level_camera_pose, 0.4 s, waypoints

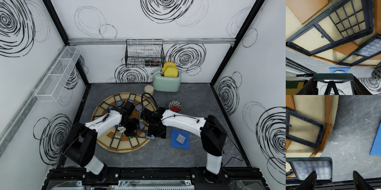R 80 797 329, 1 100 -1, 99 -1 -15, 63. L -37 795 353, 47 88 -7, 16 -1 99, 53. Camera 885, 0 77 64, 100 0 0
R520699332501600499599499485063 L491699338547588493516499599053

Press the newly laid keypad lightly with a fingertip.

R521688333501600499599499484063 L490699338546588493516500599043
